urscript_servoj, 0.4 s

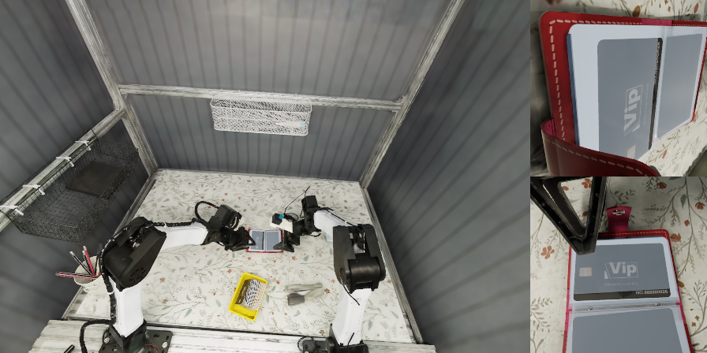R joints 9 114 72 -36 -48 -75, 363 -119 59, 2 76 -65, 100 -2 0, 95. L joints -33 113 64 -7 31 -47, 334 -9 29, 12 -69 -71, 4 -72 70, 33. Camera -78 -69 843, 70 1 -71, 5 -100 3
servoj([0.1540, 1.9810, 1.2572, -0.6295, -0.8414, -1.3010]) # right
rq_move(2) # right
servoj([-0.5676, 1.9673, 1.1111, -0.1146, 0.5417, -0.8270]) # left
rq_move(168) # left

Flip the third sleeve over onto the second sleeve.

rq_move(0) # right
servoj([-0.5751, 1.9780, 1.1344, -0.1276, 0.5405, -0.8297]) # left
rq_move(165) # left
